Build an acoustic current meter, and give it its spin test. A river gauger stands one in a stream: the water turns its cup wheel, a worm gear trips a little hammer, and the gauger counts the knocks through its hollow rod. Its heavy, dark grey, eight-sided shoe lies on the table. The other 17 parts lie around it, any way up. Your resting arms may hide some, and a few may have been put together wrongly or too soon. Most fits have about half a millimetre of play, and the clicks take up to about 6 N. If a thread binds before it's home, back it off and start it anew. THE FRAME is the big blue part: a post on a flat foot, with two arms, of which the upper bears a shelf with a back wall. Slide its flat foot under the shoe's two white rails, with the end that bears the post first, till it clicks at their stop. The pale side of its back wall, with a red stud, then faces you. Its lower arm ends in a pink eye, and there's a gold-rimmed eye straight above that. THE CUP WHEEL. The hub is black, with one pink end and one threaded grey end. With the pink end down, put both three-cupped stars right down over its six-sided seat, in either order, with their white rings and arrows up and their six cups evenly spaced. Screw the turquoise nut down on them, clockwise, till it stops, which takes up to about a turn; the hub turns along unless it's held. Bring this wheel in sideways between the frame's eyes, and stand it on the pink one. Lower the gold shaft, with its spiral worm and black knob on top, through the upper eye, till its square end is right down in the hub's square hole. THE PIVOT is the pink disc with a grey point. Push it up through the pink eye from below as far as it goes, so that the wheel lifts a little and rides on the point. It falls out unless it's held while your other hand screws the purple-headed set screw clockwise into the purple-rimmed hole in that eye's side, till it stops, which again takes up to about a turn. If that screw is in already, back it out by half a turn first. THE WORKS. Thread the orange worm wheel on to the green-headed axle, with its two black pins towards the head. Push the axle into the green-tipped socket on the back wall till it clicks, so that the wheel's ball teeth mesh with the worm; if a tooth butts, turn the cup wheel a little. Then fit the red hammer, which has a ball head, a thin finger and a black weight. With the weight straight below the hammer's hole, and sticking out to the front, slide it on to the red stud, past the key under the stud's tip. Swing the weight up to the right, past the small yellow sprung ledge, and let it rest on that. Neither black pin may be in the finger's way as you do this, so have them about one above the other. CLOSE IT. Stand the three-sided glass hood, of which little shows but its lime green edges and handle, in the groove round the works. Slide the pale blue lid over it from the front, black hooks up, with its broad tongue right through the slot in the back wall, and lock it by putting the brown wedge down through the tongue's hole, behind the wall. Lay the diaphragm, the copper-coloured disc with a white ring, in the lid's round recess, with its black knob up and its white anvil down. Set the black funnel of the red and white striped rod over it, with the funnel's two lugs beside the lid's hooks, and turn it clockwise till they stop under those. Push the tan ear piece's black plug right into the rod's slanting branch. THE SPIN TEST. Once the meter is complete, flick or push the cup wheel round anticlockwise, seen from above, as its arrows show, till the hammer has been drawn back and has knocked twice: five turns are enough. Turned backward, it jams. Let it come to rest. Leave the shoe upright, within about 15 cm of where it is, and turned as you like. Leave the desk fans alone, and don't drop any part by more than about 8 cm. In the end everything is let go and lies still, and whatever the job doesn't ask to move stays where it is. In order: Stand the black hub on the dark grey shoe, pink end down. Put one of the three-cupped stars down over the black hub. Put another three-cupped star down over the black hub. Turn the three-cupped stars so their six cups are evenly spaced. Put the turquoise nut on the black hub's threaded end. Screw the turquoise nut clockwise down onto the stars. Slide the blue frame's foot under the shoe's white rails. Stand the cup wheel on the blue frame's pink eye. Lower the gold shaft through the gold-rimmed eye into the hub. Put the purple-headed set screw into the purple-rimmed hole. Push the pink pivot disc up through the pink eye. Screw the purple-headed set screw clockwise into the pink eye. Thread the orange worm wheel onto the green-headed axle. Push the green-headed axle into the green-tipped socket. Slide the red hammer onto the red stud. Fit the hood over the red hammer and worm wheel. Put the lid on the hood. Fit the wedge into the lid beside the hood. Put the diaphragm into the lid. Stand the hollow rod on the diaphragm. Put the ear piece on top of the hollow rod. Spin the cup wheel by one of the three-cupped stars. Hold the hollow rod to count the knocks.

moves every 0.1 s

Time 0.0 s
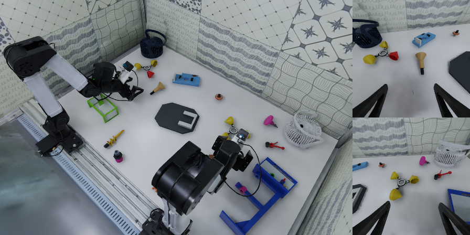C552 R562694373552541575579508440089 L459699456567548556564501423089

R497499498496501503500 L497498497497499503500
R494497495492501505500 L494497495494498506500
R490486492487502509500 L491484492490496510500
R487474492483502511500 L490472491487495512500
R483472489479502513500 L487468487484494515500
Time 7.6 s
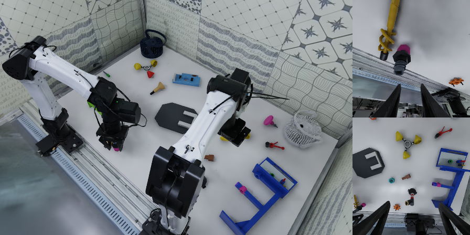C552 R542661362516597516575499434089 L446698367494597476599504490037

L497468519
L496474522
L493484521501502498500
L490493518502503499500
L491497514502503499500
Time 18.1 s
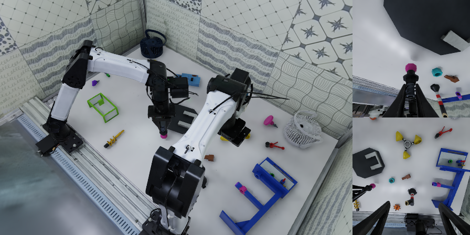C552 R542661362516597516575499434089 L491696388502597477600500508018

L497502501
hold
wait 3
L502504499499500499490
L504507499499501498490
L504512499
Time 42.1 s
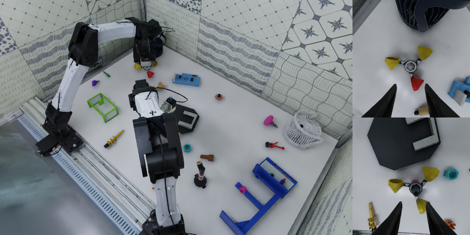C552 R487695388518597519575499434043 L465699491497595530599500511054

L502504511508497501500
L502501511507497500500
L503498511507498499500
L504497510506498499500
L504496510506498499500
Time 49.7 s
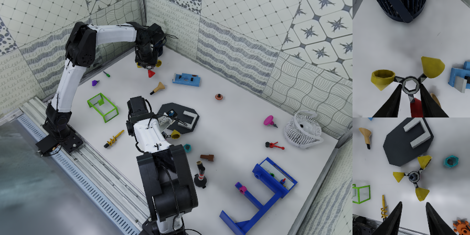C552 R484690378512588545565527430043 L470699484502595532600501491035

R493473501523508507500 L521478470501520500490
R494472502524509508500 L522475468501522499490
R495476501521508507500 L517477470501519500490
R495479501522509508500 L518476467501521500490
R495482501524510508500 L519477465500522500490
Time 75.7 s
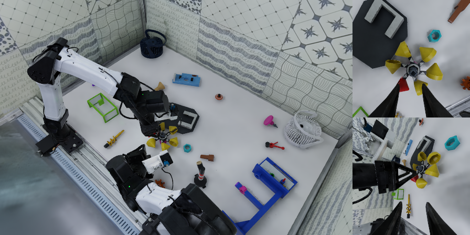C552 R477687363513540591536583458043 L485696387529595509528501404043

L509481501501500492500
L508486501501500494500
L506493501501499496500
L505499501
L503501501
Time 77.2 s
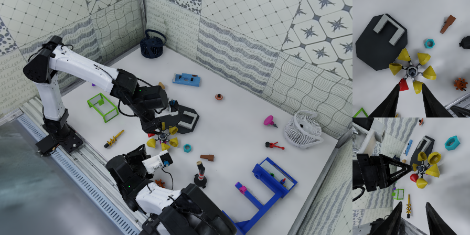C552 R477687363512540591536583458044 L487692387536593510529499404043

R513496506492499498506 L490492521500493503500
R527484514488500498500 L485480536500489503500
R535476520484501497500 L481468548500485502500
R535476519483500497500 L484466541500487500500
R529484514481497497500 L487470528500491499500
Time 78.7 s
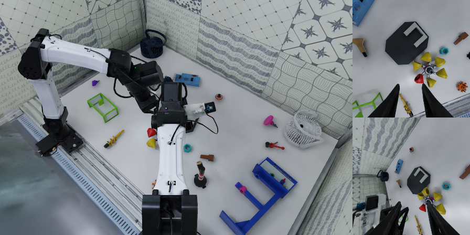C552 R513659385523572566524562425048 L482680403533593516545500411043

R524494506486504503500
R516508500486507506500
R506525493484509509500
R501541489481512513500
R499547488481515514500
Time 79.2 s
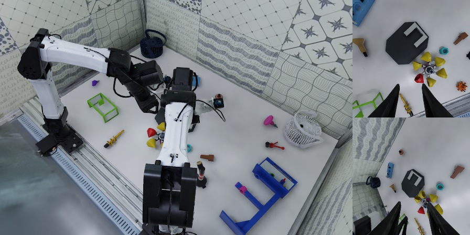C552 R518664387523583550512549414048 L482680403533593516545500411043

R498548486481516515500
R498546486482517515500
R498546486481517515500
R498545487481517515500
R497544487482516515500
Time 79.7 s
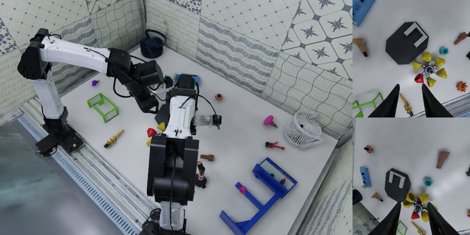C552 R517683384515595526489528405048 L482680403533593516545500411043

R496541486483516514500
R497531487486513511500
R497525489488511510500
R498521490489510508500
R499520490490509507500
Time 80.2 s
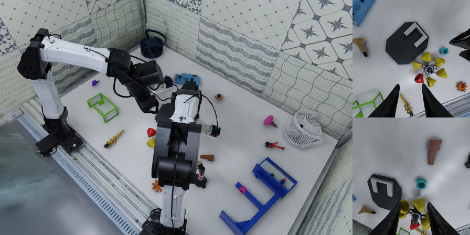C552 R517694382506599512475514404048 L482680403533593516545500411043

R499519489490508507500
R499516489490507506500
R499512490491506505500
R499511491492505504500
R500511491492504503500
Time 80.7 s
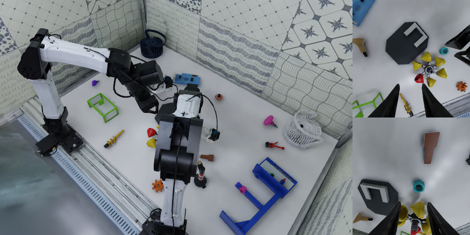C552 R516699382502600507470507405048 L482680403533593516545500411043

R501513490492504503500
R501513490492504503500
R501510490493504503500
R501507491494503502500
R501506491494503502500
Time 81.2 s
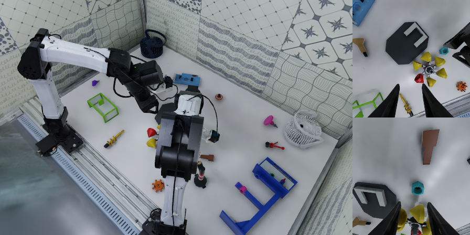C552 R516701382500600505469504405048 L482680403533593516545500411043

R501505491494503502500
R501505491494503502500
R501505492494503501500
R501504492495502501500
R500503494496501501500
R500501496
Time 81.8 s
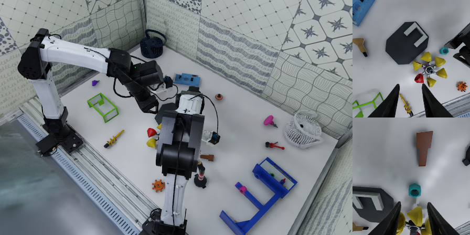C552 R517703380499600500466500406048 L482680403532593516545500411043

R500500498
hold
hold
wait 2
R501505504502500500500
R501511507504500500500
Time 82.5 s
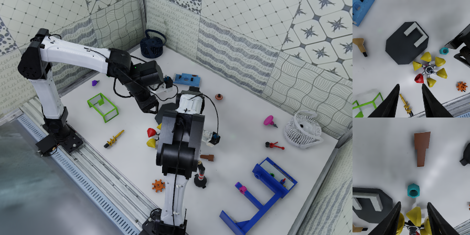C552 R517703380499600500466499406048 L482680403532593516545500411043

R501517506503500500500
R501521503
R500522499
R500518499
R500515499
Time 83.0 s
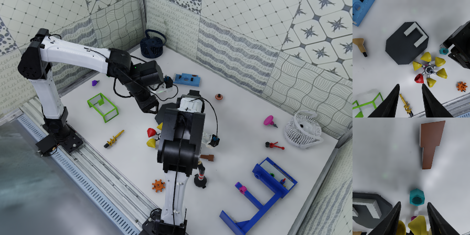C552 R517708381499600501466501406048 L482680403533593516545500411043

R500514498
R500514497
R500514496
R499512495498500500500
R499511493
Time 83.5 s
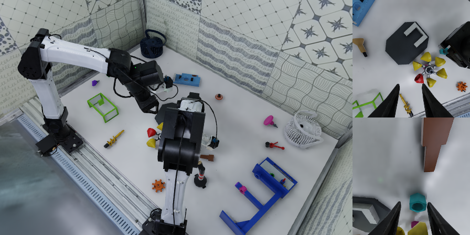C552 R517711381499600501466501406048 L482680403533593516545500411043

R499509494
R499507494
R499506495
R499506495
R499506495
R499506495
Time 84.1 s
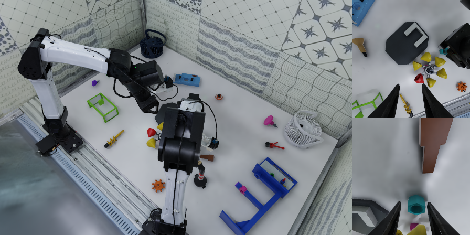C552 R517712380499600500466500406048 L482680403533593516545500411043

R499505496
R500503499
hold
R500501500500500500460
R500500500499500500460
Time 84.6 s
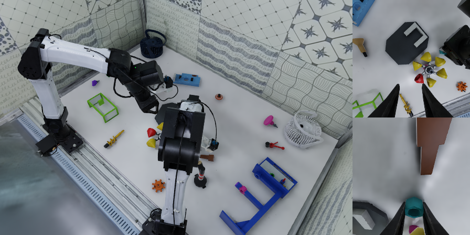C552 R517713380499600500466500406028 L482680403533593516545500411043

R500500499499500500472
R500500499499500500472
R500500499499500500472
hold
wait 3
R499496496498500500490 L501499500503499495460
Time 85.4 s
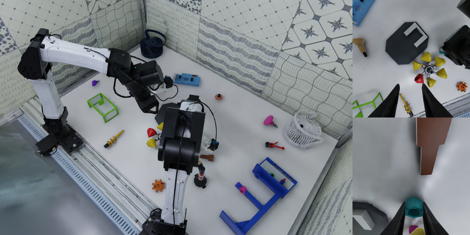C552 R517713380499600500466499406028 L483680403533593516545500411031

R499491493497499500490 L502497499506499490460
R500481494497497500490 L492498500510498484481
R503471498498494500490 L484495498513498480500
R508465510501488500490 L481491499514497475500
R511464516502482500490 L485489501515496472500
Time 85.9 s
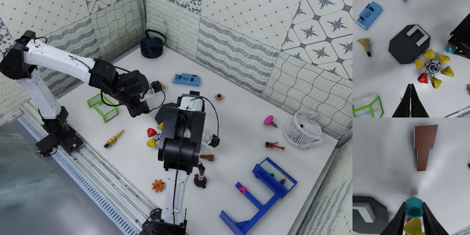C552 R517707380498600496470495405028 L475683402547584527544504410000

R516466521501477500490 L486490502515495472500
R518471522500473500490 L487490502515495472500
R518474521498471500490 L486490502515496472500
R518474519498470500490 L485489502516496471500
R518473520499469500490 L484488503515496471500
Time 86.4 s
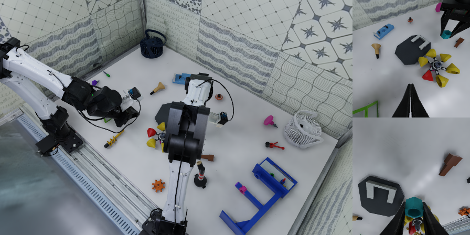C552 R524696392498600497499497400028 L466686400567562540546508411000

R518472520499469500490 L483487503515495471500
R515475518500469500490 L485490501514494472500
R512478516500469500490 L486493498513494473500
R502485509501470499490 L498500490508493475500
R493490507502471499490 L508505483503492476500
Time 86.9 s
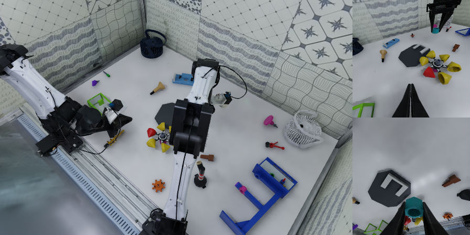C552 R528689400499600498531498405028 L461690397579536549549511413000

R490494503503476498490 L513503482499492478500
R489494503503477498490 L515502481496493478500
R489494503504478498490 L517497480493493476500
R490492503505478498490 L519503475493494478500
R494490503506483498490 L515496481493495482500
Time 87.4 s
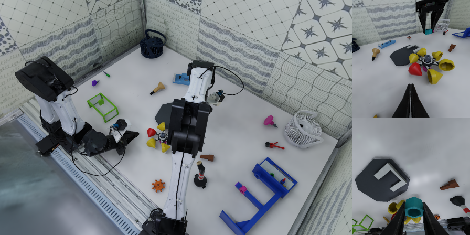C552 R523692399498600495553496415028 L467701387581524553552509415000

R492486503507481498490 L512496485493496485500
R490483503508477498490 L509500488495497489500
R487481503508473498490 L504506491498498494500
R485481503508471498490 L499504495499499497500
R486482503508470498490 L497496500498499496500
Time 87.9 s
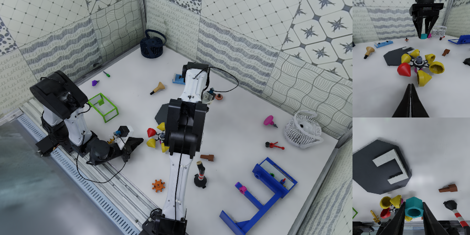C552 R519692397499600494573497432028 L471703383582519554555501416000

R486483502508470498490 L497495501498499497500
R487483502508470498490 L496497501
R486483502508469499490 L496498501
R486483502508469499490 L496498501
R486484502508469499490 L497499501
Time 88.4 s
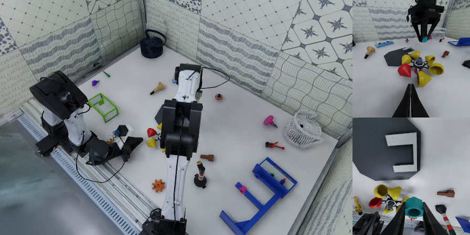C552 R513692395500600494591498460028 L471702383582518554555500417000

R486484502508469499490 L498499501
R486484502508469499490 L499498500
R485484502508470499490
R485484502508470499490 L500498499
R485484502508470500490
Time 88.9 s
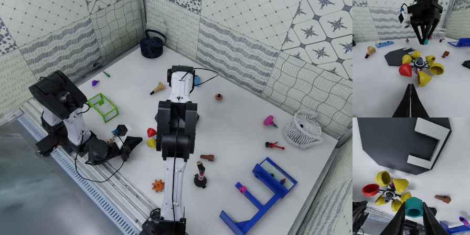C552 R507692392501600494600498492028 L471702383582518554555499417000

R485484502508469500490
R486485502508469500490
R485485502508469500490
R484485502508469500490
R484485502507470500490
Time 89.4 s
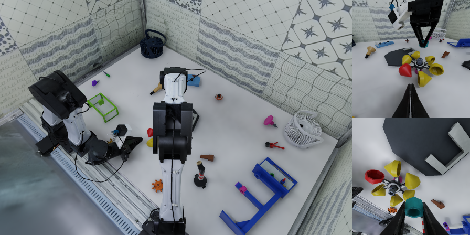C552 R501692390502600494596499526028 L471702383582517554555498417000

R484485502507470501490
R484486501507470501490
R484486500507470501490
R483485500507469501490
R483485501507469501490
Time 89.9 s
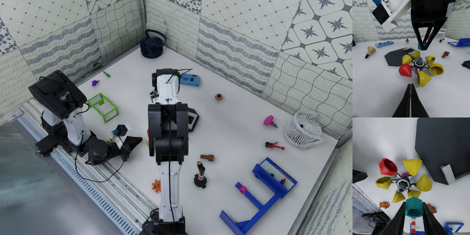C552 R496692388503600495582500557028 L471702383582518554555499417000

R483486501507469502490
R483487501507470502490
R483487501507471502490
R485491503508476502490
R488494504508482502490
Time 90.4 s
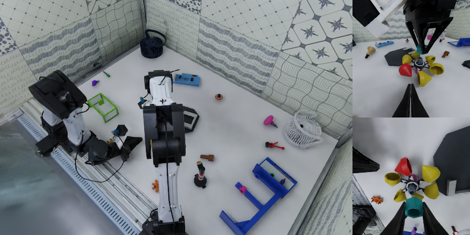C552 R491693386504600496561501579028 L471702383582518554555499417000

R491496505508487502490
R493494506508491502490
R494493506507494502490
R495493505506496502490
R496495504505497503490
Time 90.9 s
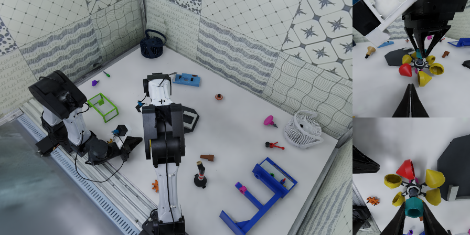C552 R491696386504600497556501583028 L471702383582518554555499417000

R496496502505498503490
R496495502505498503490
R496493503505498503490
R496491505506498503490
R496490505506498503490
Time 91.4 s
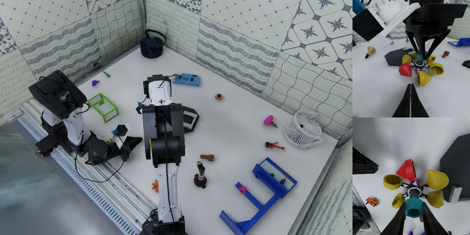C552 R491697385504600496556501583028 L471702383582518554555499417000

R496490505505498503490
R496490504505498503490
R496490503505498503490
R497491503504498502490
R497495502502499502490
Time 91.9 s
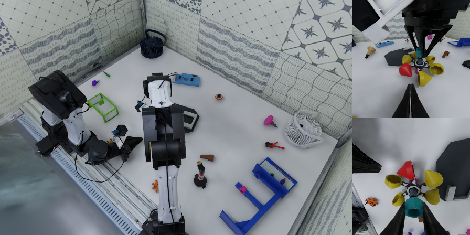C552 R490695386502600500555498584028 L471702383582518554555499417000

R498499501
hold
hold
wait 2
R499503501 L503501501
R498505502500500501490 L505501502500501500500
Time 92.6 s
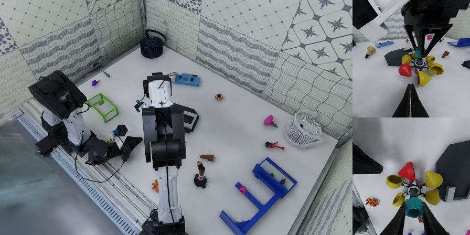C552 R490694386501600501555499584028 L471702382582518554555499417000

R497507502 L508503504
R497511501499500502490 L509505505
R499511499 L511508506
R500512497498500500490 L510510505
R501511496 L508510503
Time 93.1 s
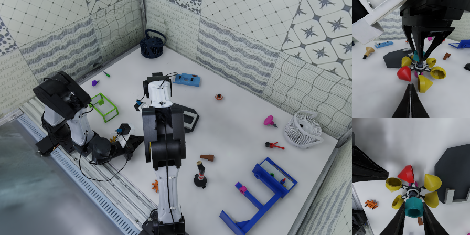C552 R489695387499600502554498584028 L474702384582517555556498417000

R501510496 L507509503
R502508497 L507509503
R502507497 L507509504
R501507497 L505510504
R501507497 L504509503
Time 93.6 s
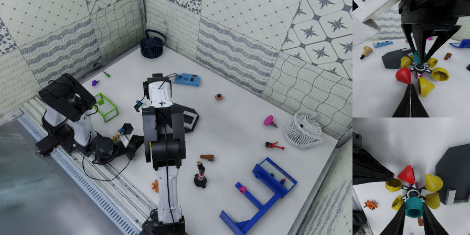C552 R489696387500600502554499584028 L476704385582517554556498417000

R501507498 L502508502
R502505498 L502507502
R501505499 L502506501
R501504499 L501507502
R501503499 L501507502
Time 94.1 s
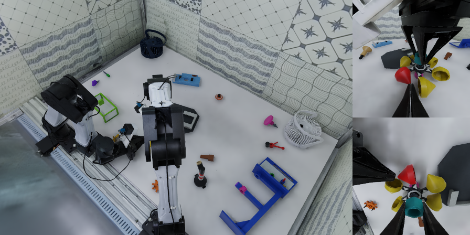C552 R489697386500600501554500584028 L476704386583517554555498416000

L501505501
L501503500
hold
hold
hold
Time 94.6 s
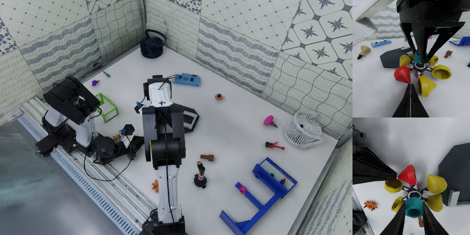C552 R489697386500600500554500584028 L476705386583518553554499416000

R502501501
R503501501500501499490
R504502501
R505503502
R504503503
R503503503
R498502502
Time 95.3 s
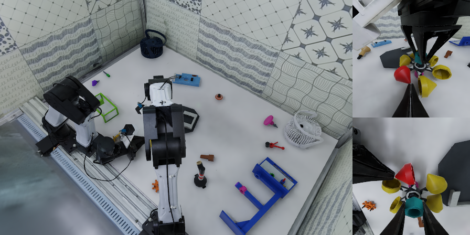C552 R490698386501600500555500584028 L476705386583518553554499416000

R494501501
R495500500
R497499499
R501500499
R504499500
R504499503
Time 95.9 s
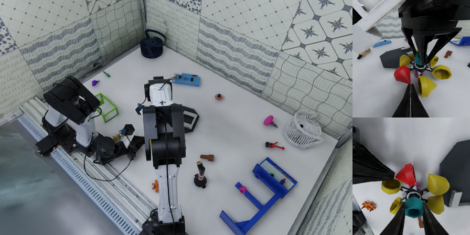C552 R490699386501600500554500584028 L476705386583518553554499416000

R503499504
R501500504
R500502504
R499504503
R497506502
R497505501
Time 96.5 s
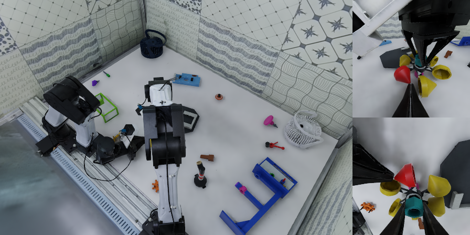C552 R490700386501600500554500584028 L476705386583518553554499416000

R497504501
R498503501
R499503500
R499503500
R499503500
R499503500
R499503500
R499503500
R499503500
R499503500
R499503500
R499503500
R499503500
R499503500
R499504500500523500490
R499504500500546500490
R499504500500565500490
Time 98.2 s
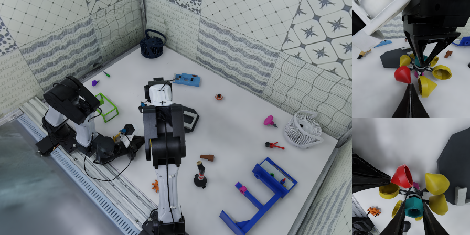C552 R490700386501600500572499570028 L476705386583518553554499416000

R499504500500575500490
R499504500500580500490
R499504500500582500490
R499504500499583500490
R499504500499584500490
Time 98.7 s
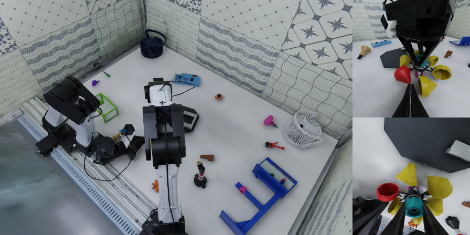C552 R489701388501600499599499483028 L476705386583518553554499416000

R498504500499584501490
R498504500499584501490
R498504500499584501490
R499504500499584500490
R499503500499584501490
